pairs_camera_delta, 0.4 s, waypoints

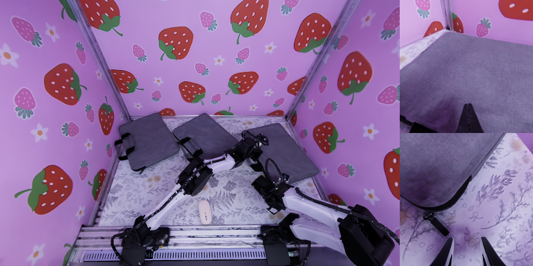R 386 312 832, 50 23 84, 77 33 -55, 33. L 341 85 965, 76 -17 63, 58 62 -53, 0. Camera 879, -1 -64 -77

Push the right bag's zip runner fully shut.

R: position x=-21 y=-25 z=+3 rotation rx=+7.9 ry=-1.2 rz=+7.1 grip=+1 | L: position x=-5 y=+17 z=+28 rotation rx=-0.5 ry=-2.2 rz=-0.5
